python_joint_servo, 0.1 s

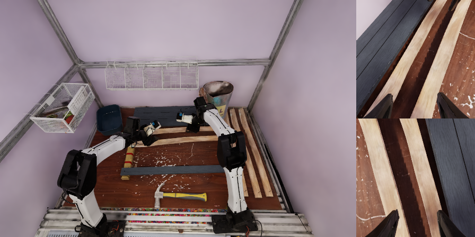R joints 12 128 114 -56 -23 -62, 492 -135 113, 23 44 -86, 96 -25 13, 49. L joints -20 109 74 -9 23 37, 452 69 115, 47 -60 -65, -86 -47 -20, 58. Camera -85 -61 878, 65 -2 -76, -5 -100 -2
right.servo_j([0.204, 2.231, 1.984, -0.971, -0.403, -1.080])
right.gripper.move(0.049)
left.servo_j([-0.350, 1.896, 1.284, -0.161, 0.405, 0.646])
left.gripper.move(0.058)

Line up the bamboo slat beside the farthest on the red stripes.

right.servo_j([0.065, 2.008, 1.676, -0.791, -0.346, -0.922])
right.gripper.move(0.050)
left.servo_j([-0.430, 2.167, 1.710, -0.547, 0.575, 0.899])
